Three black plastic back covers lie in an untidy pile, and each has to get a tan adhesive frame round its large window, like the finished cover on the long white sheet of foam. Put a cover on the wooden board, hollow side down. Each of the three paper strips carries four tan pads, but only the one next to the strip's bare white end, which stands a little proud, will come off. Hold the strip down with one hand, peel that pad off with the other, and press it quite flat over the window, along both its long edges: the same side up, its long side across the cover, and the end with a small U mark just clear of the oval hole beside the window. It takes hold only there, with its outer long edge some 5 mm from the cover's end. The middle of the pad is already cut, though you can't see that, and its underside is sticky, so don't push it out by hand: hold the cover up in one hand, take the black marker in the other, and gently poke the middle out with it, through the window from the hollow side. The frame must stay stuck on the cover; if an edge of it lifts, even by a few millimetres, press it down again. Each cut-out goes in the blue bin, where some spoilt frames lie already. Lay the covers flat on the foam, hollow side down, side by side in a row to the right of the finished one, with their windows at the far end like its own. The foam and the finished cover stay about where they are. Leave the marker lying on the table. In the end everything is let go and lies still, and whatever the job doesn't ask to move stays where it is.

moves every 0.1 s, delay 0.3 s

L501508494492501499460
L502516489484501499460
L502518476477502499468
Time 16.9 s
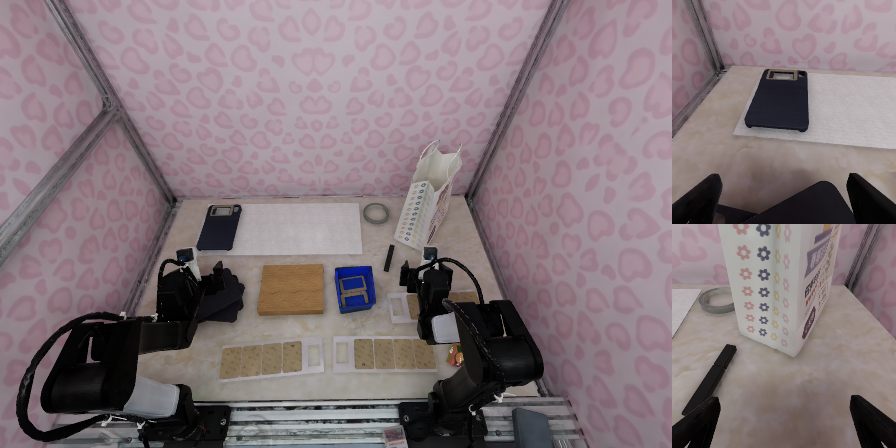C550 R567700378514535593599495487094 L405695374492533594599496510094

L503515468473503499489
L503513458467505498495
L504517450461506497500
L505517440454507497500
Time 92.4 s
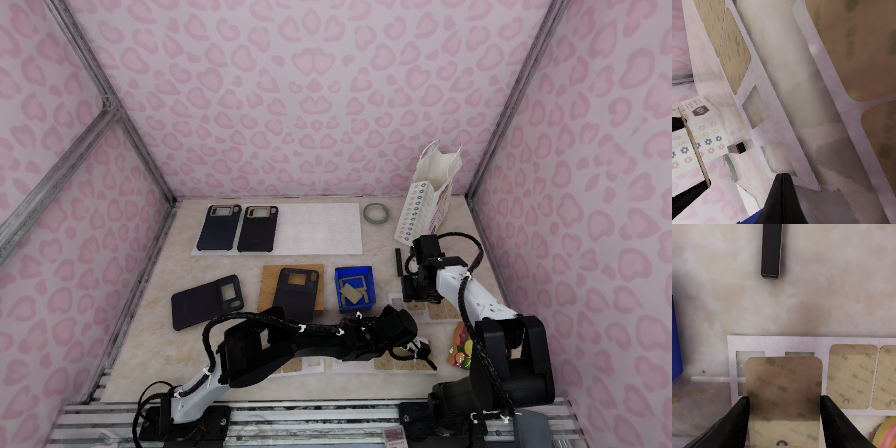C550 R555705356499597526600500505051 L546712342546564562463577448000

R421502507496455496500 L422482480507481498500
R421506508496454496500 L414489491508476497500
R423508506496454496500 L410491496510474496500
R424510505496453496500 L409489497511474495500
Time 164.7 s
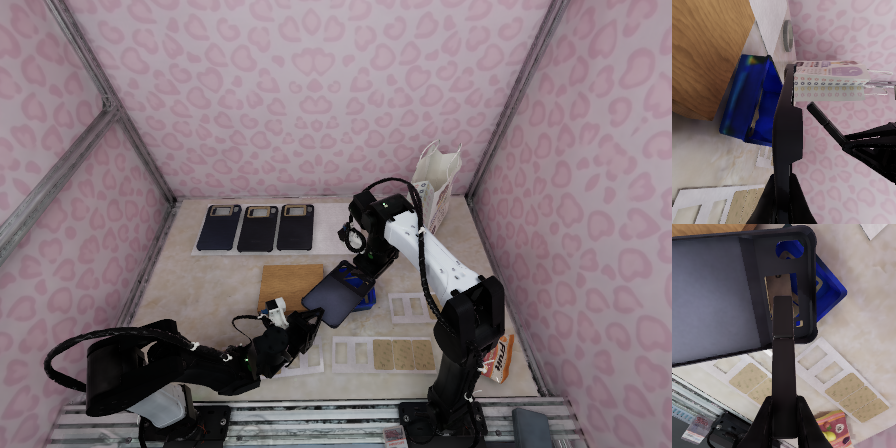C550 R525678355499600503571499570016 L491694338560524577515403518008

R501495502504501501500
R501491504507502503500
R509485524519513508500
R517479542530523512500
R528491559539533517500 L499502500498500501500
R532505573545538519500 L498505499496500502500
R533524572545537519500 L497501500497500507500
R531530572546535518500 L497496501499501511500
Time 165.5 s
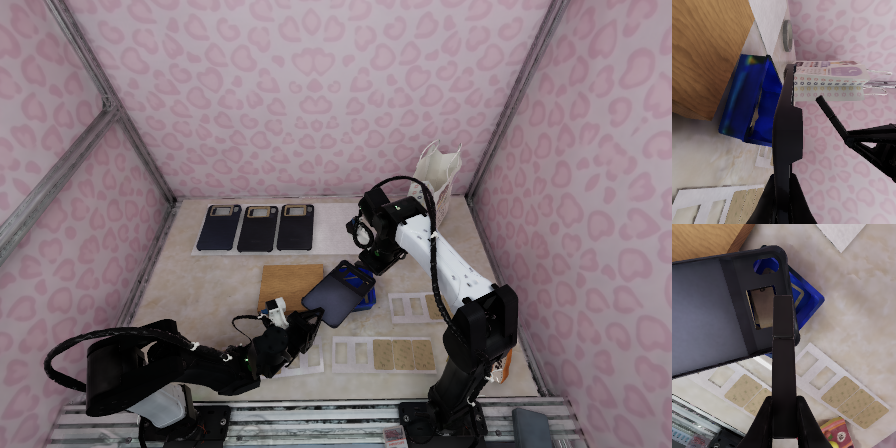C550 R530676362492597521582495557016 L491693338560524577515403518008

R531530567544534517500 L498483515514504529500
R532524565544534516500 L500473528528507547500
R531521559539531514500 L501469542537510563500
R528525551533527512500 L501469548540511574500
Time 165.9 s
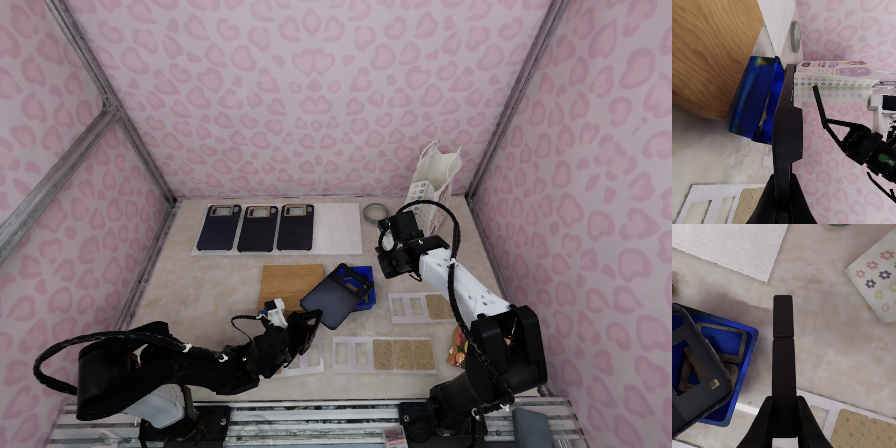C550 R542696373493587549597494525016 L490693338558529576523404519008

R519525536525519507500 L500476552538511578500
R512522523519512504500 L501484553536510580500
R506510514515507502500 L501503553530509582500
R504505509512504501500 L500513552527509582500
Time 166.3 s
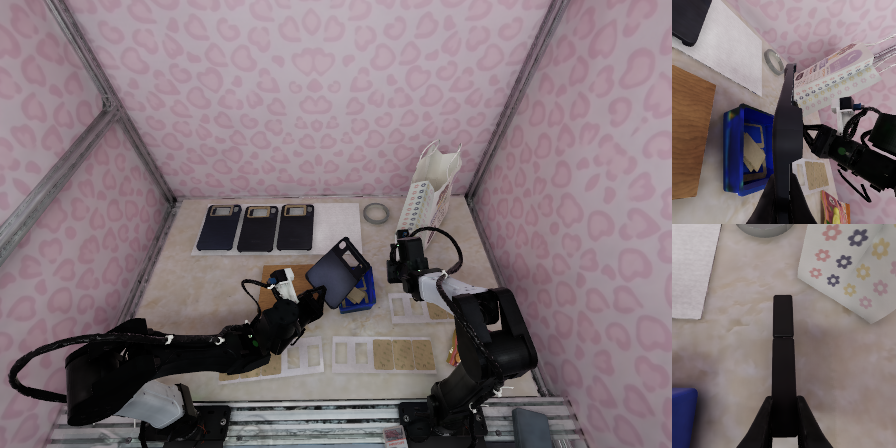C550 R551714382501576565600500499016 L493679353548527583569430483008

R503500505509503500500 L500518552523509582500
R504502500505504500500 L499519553521509581500
R504501499504504499500 L499521552517512584500
R505500499503504499500 L497524551514513586500
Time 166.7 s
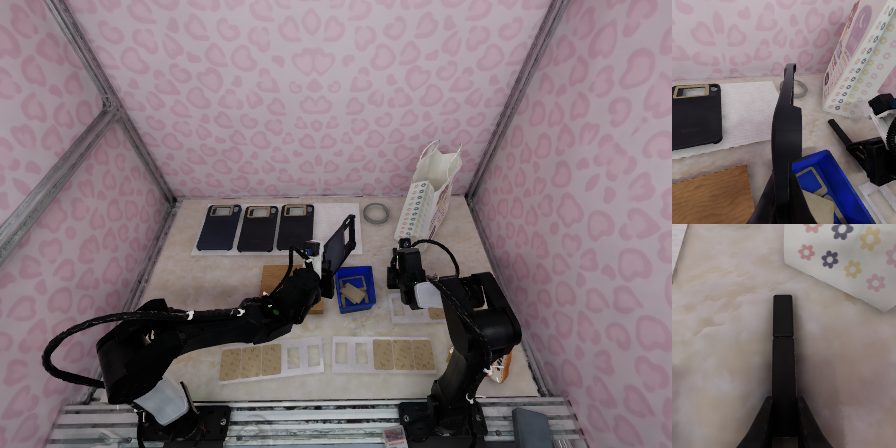C550 R552720384501572570600501497016 L497680370534533588593501464008

R505500499503504499500 L496525553513513589500
R506500499503504499500 L496526555513512590500
R505500499503504500500 L501519552508509572500
R505500499503504500500 L505510548504506553500
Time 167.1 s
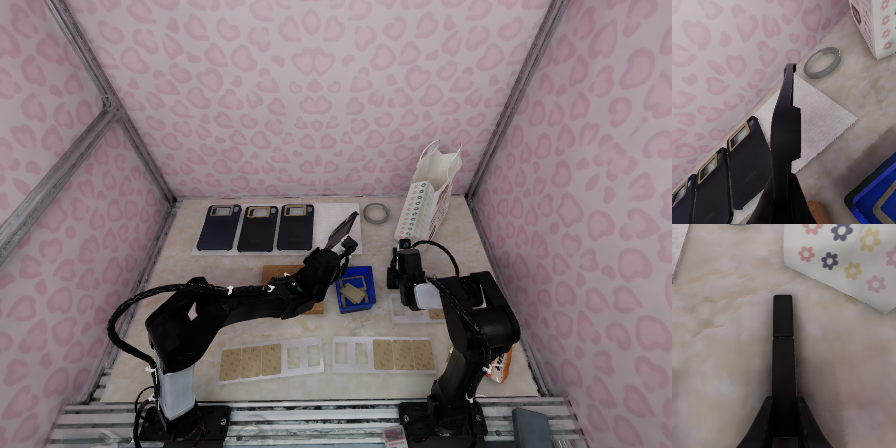C550 R552720384501571570600501497016 L500688386517538591559570460008

R504500499503503500500 L502497531502503531500
R503499500502502500500 L498491516501501518500
R502499501 L495495504500499511500
R501499502 L496498502499499507500
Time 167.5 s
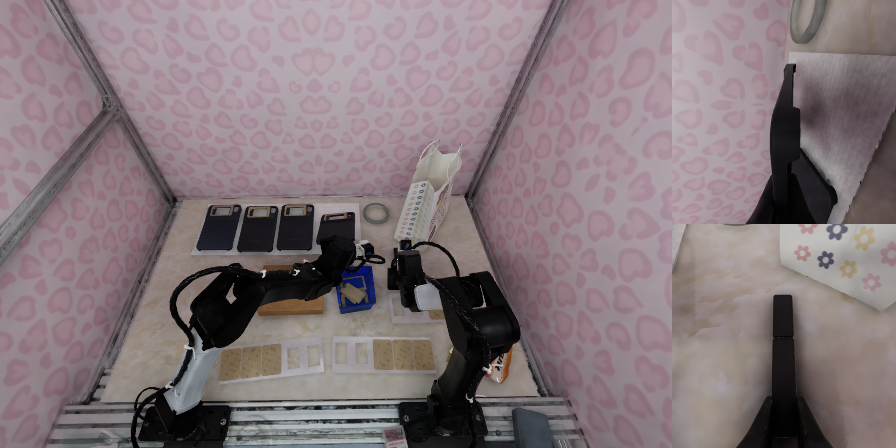C550 R552720383503571571600501495016 L502696400504538592510592462008

L497497502500498504500
L497496502500498503500
L498497502
R499499501 L498499501
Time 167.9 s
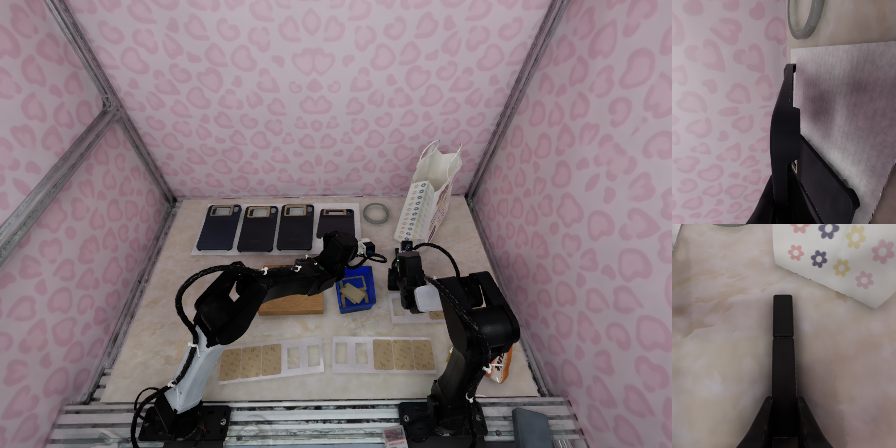C550 R553720383504570571600501494016 L502696402502538593500593462008

L498501500
L499503500
R499499501 L500502500
hold
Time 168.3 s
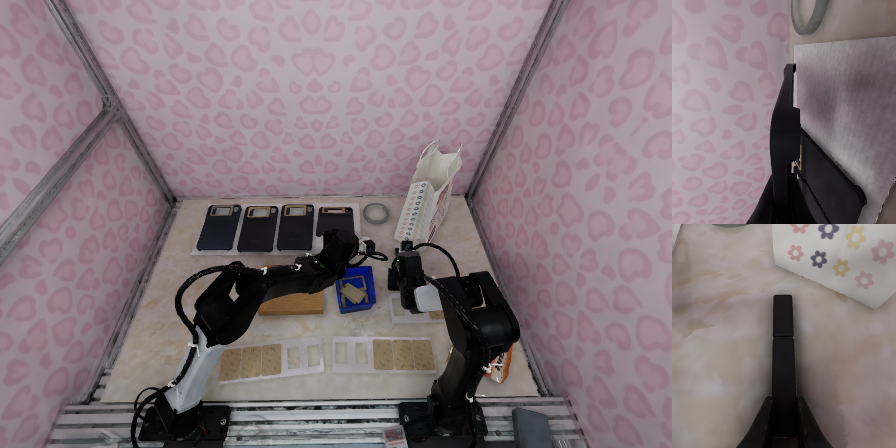C550 R553720383504570572600501494016 L501694403500537593499593463008

hold
hold
hold
hold
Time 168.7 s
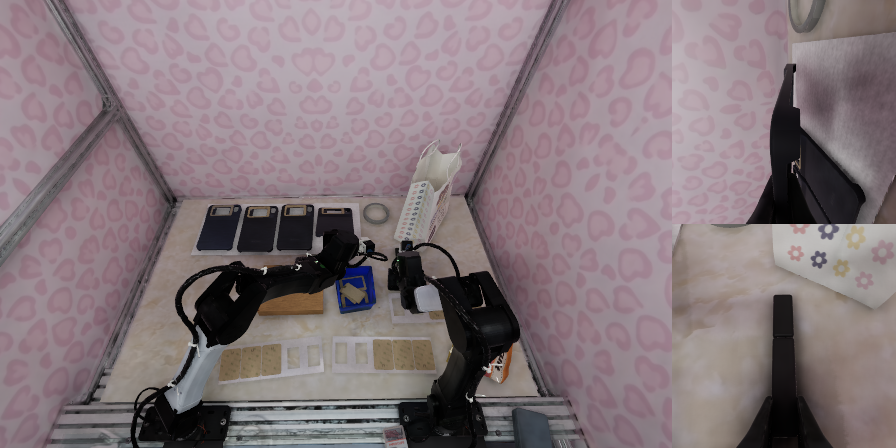C550 R553720383504570572600501494016 L501695403500538593498593462008

hold
R499499500501500500514 L499503503499500500507
R499499500501500500514 L498506506
R500499499499500499510 L500509517499502500500
R501499497497501499500 L501512527500504500500
R501491491495501499500 L503511528500504499500
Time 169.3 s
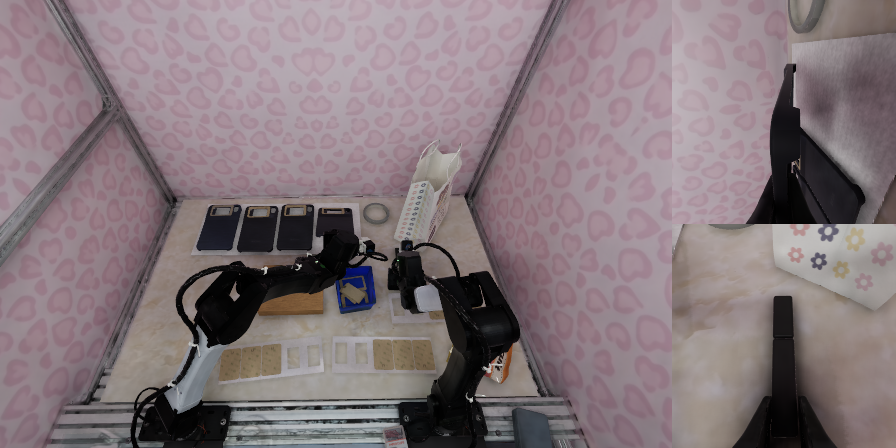C550 R553720384504569572600501494024 L501695403500537593498593463008

R502481486494501499500 L504509524500503498500
R502470481494501499500 L504505514
R501463479494501499500 L504505507500502499500
R499463489500500500500 L503505502
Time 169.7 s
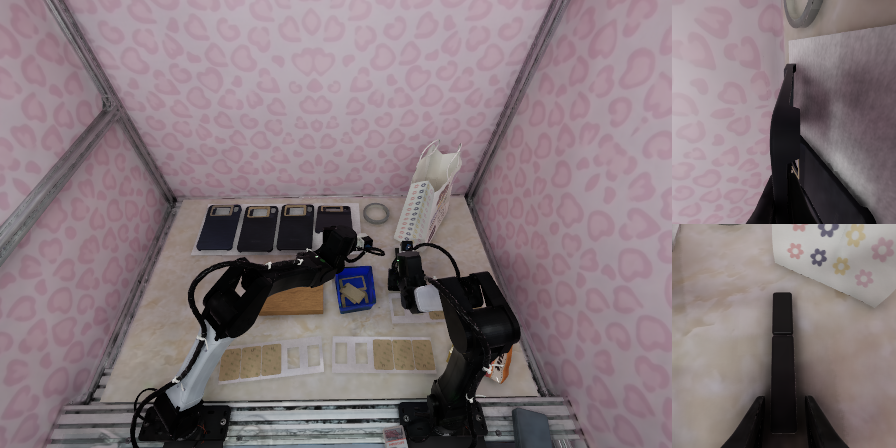C550 R554719382504572570600500494029 L500700411499538592498592462008

R497464500505500501500 L502504502
R498476504505501500500 L502503501
R498484504 L502503501
R498487504 L502503501
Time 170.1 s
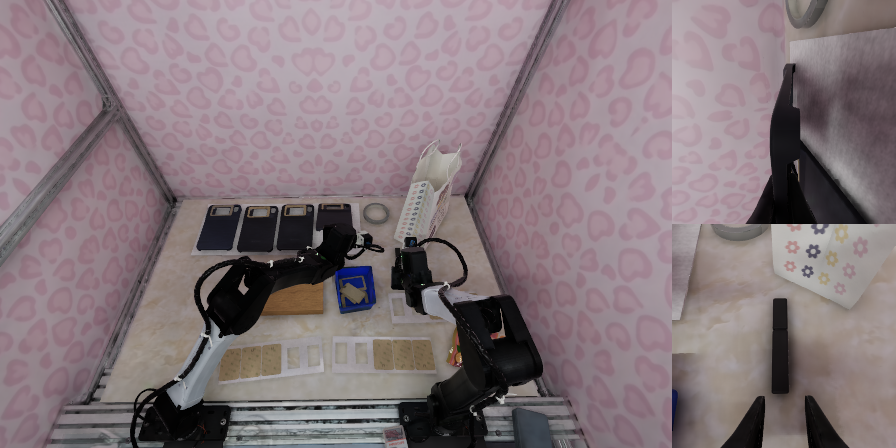C550 R554709378504572570600500494029 L501700413500538593499593462008

R499487504 L502503501
R499487504 L501503501
R499488504 L501503500
R500491503 L501503500
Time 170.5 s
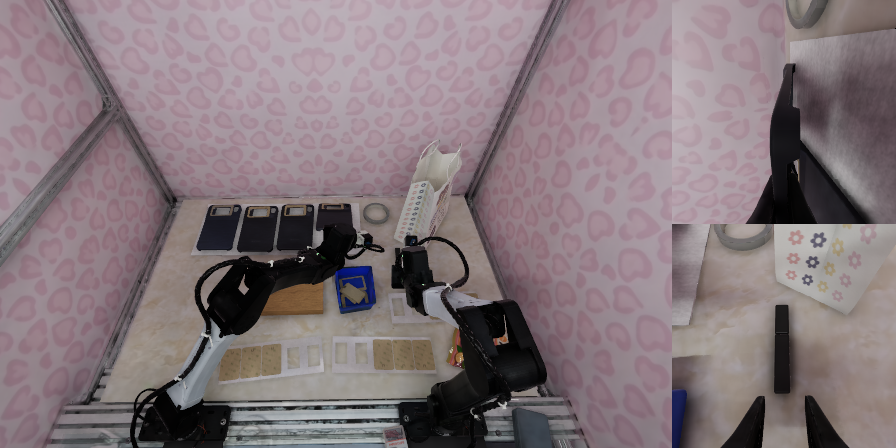C550 R553707378504571571600500494029 L501700413500538593499593462008

R501496501 L500503500
L500502499
L500502499
L500502499
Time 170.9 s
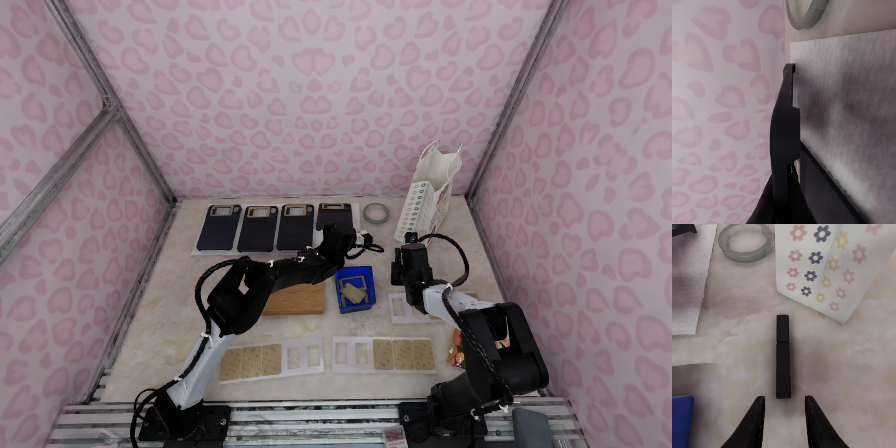C550 R553704379505569572600500493029 L501700413500538593499593462008

L500502499
L500502499
L500502499
L500502499
L499505498497499501537
L498508497495499501537
L496514495491498502522
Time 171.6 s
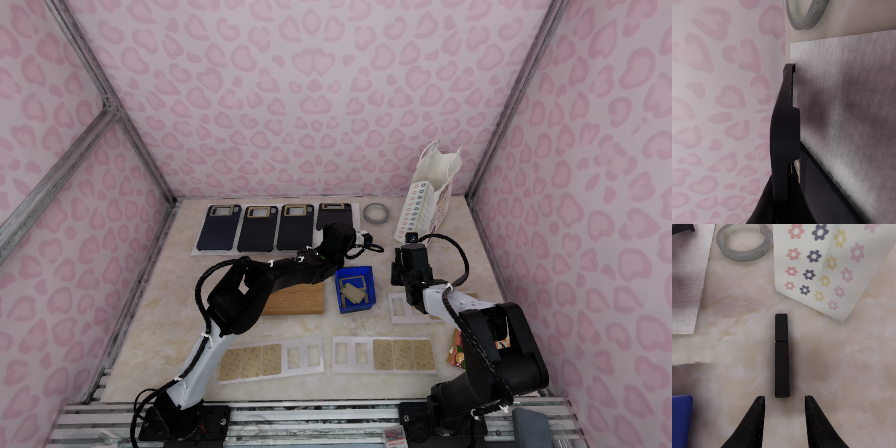C550 R553704379505569572600500493029 L501700413500538593499593462008

L496516494488497502500
L495520491481497501500
L493525486475497501500
L491528482470498501500
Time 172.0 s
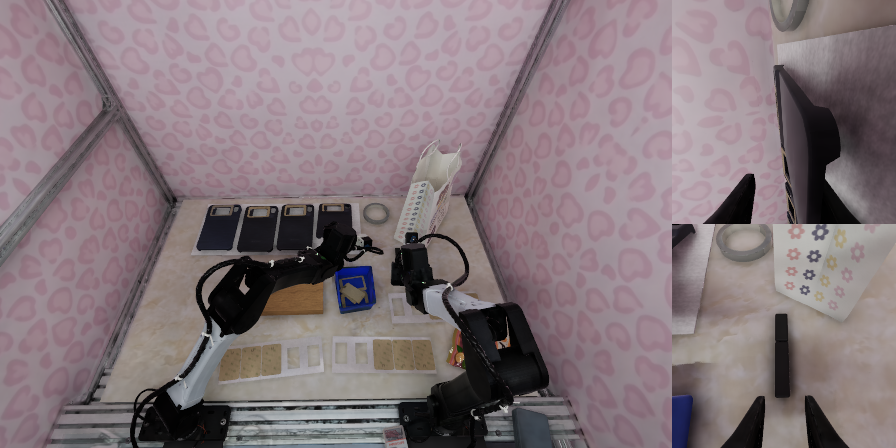C550 R553704379505569572600500493029 L501705412500544590496590456044

L490532478466498501500
L490530479468499501500
L491526480471499501500
L491521480475499500500
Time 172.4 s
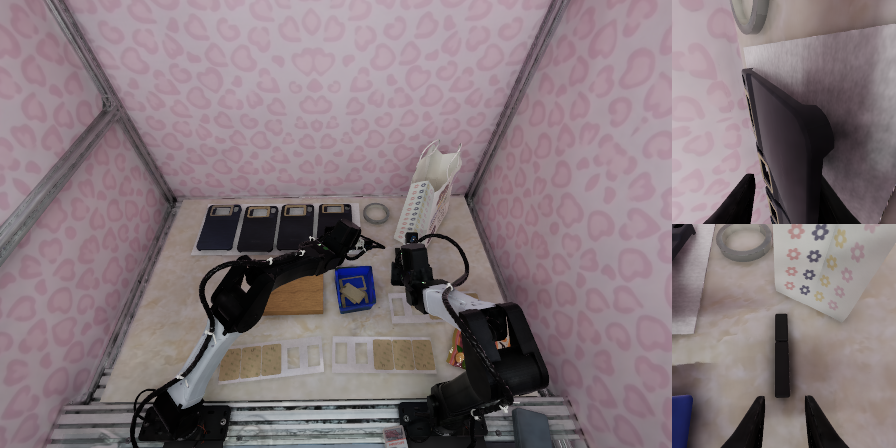C550 R553704379505569572600500493029 L501710410501563577497577437044

L492515482478498500500
L492508483483498500500
L493503485487497500500
L495496488493497500500
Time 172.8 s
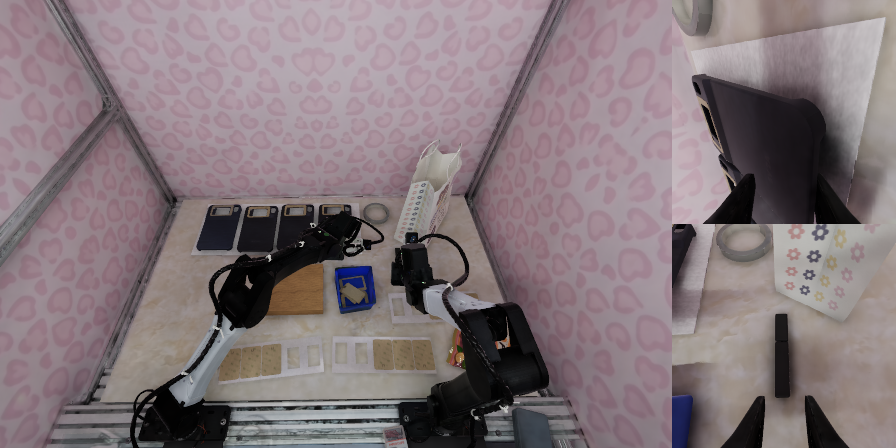C550 R553704379505569572600500493029 L501715408503579561497561421044

L498489492498497499500
L500476497506497499500
L502461500513497499500
L500441502523495499500
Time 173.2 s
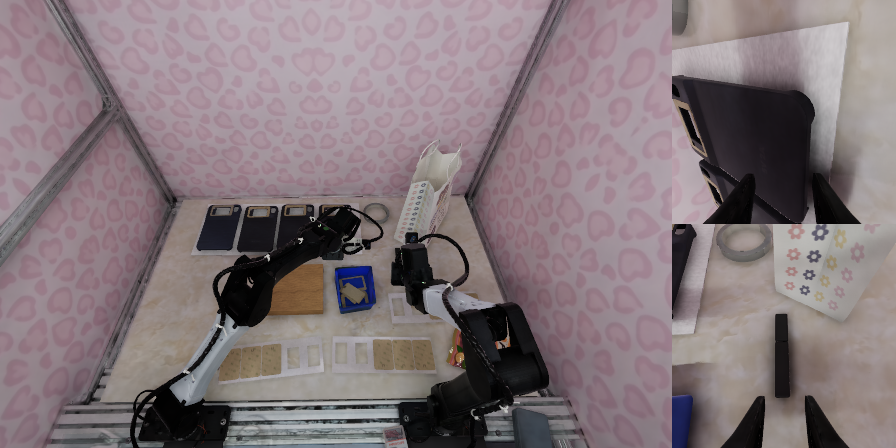C550 R553704379505569572600500493029 L501715406504584554499555416044

L500421505532493498500
L494416503531487484500
L488418501528481470500
L471433498519472451500
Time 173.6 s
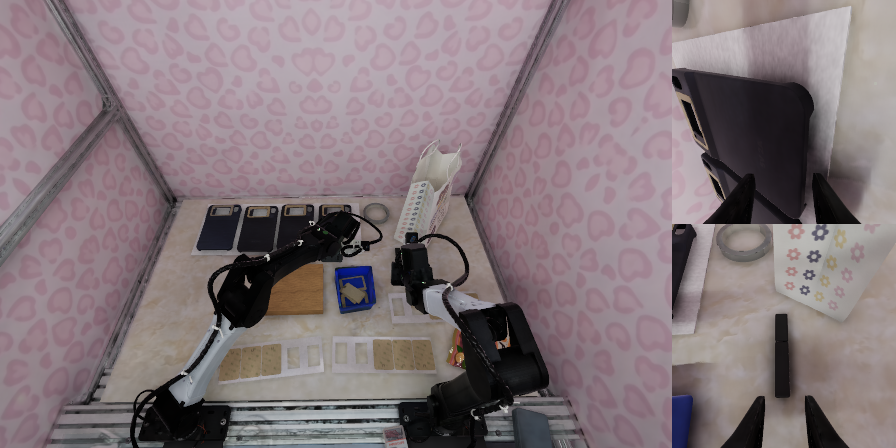C550 R553704379505569572600500493029 L499713405501578562499562422044

L460445497513466437500
L447456500510464431500
L442460503510464429500
L444458501511465424500
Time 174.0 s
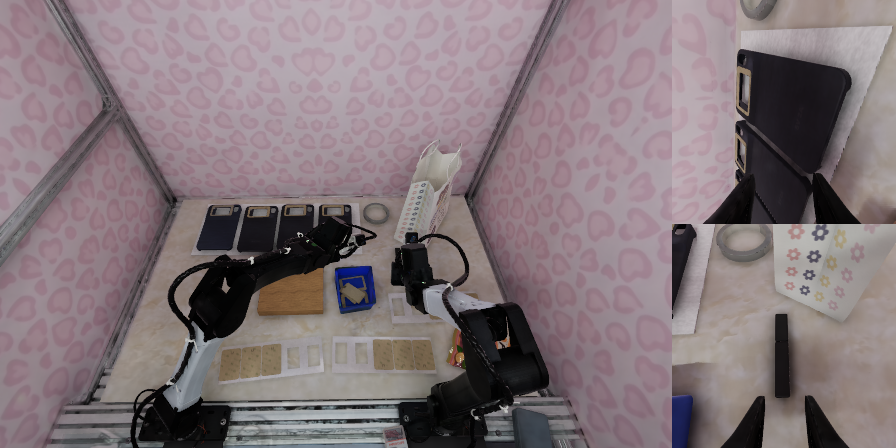C550 R553704379505569572600500493029 L494702401507566574526571434044

L446455498512465419500
L447470493508469439500
L447485492503474460500
L468486495502484478500
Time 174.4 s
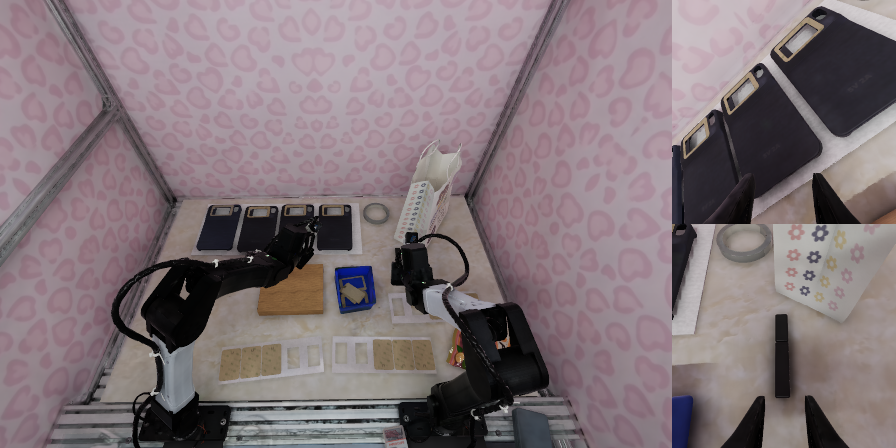C550 R553704379505569572600500493029 L469701398514556582588531463044

L485486497502492487500
L498482499504496492500
L502480499504498494500
L501481498504499496500
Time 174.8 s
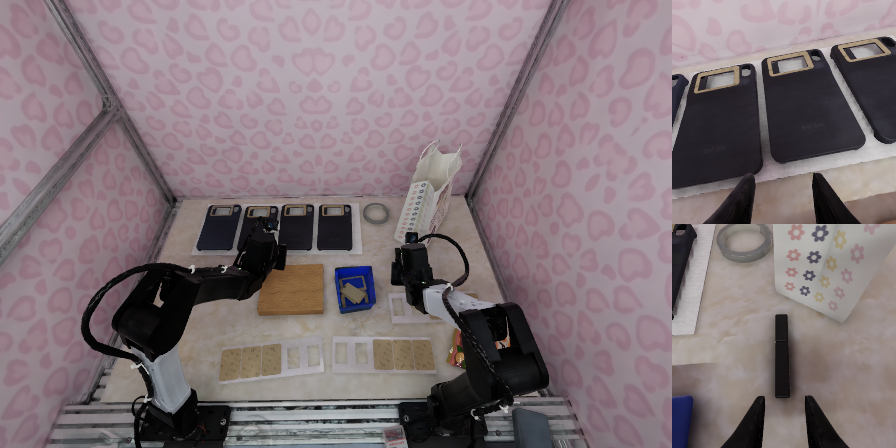C550 R553704379505569572600500493029 L454702397510553584599504486044

L500481498504499497500
L500484498504499498500
L501490499
L500498499
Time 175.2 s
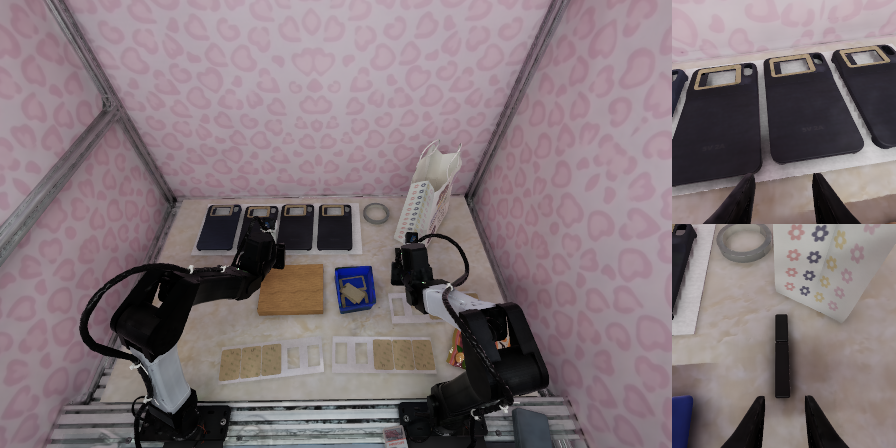C550 R553704379505569572600500493029 L454699397512551585599500486044

L500502499
L500502499
hold
hold
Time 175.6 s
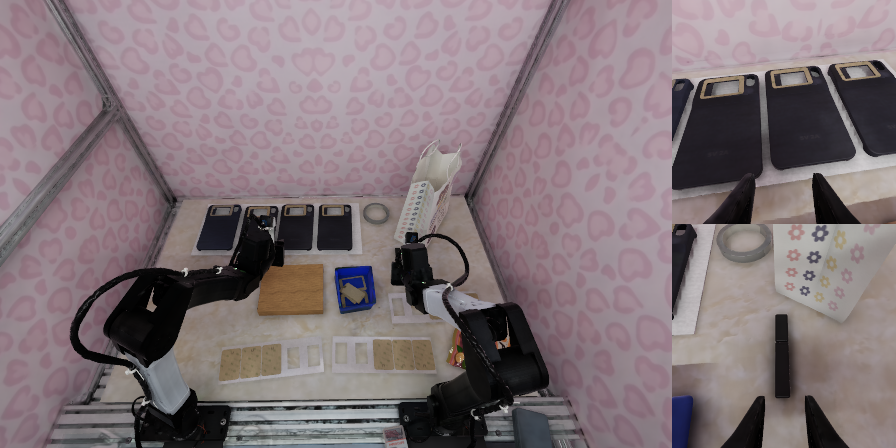C550 R553704379505569572600500493029 L454697397512549587599499487044

hold
hold
hold
hold
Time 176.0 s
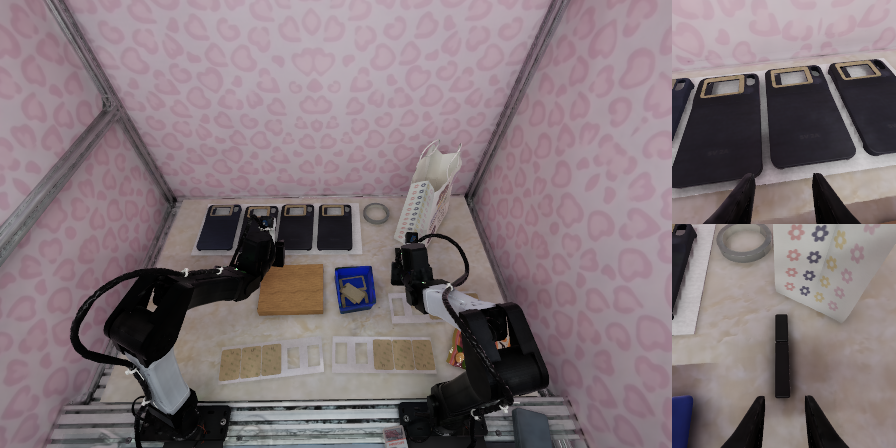C550 R553704379505569572600500493029 L455697396512548587599499487044

hold
hold
hold
hold
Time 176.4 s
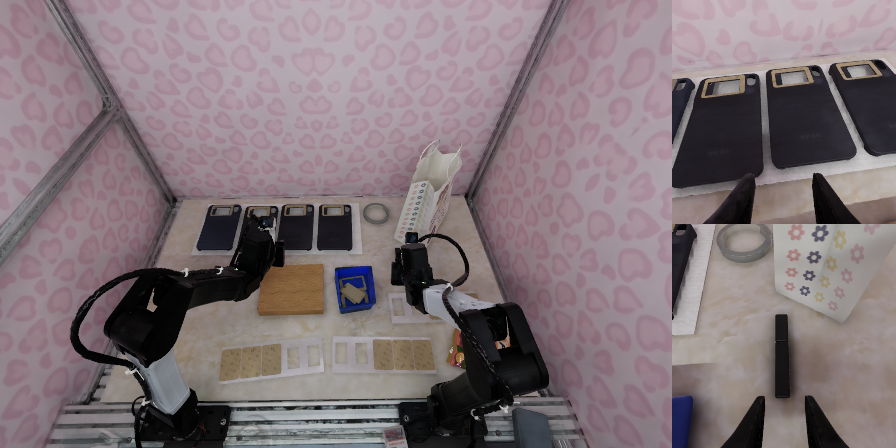C550 R553704379505569572600500493029 L454696396512548587599499487044

hold
hold
hold
hold
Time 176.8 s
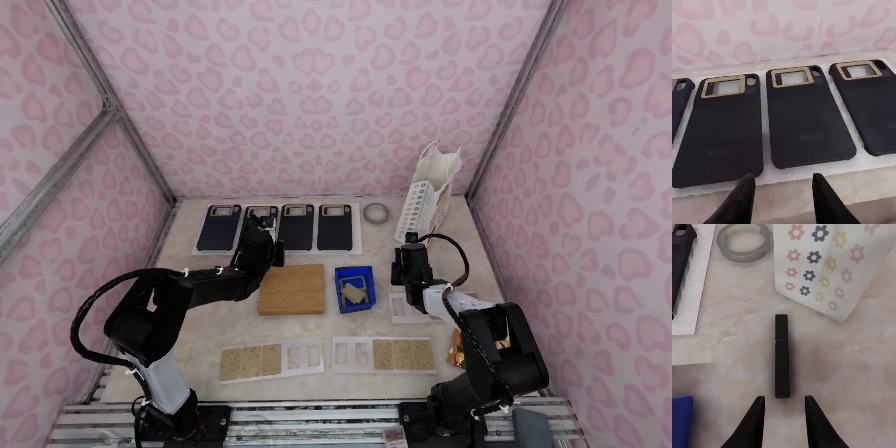C550 R553704379505569572600500493029 L454696396512548587599499487044

hold
hold
hold
hold
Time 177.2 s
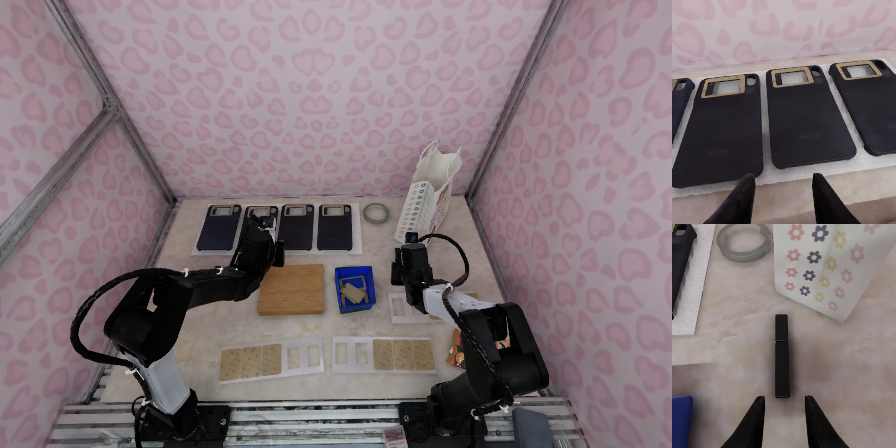C550 R553704379505569572600500493029 L454696396512548587599499487044

done
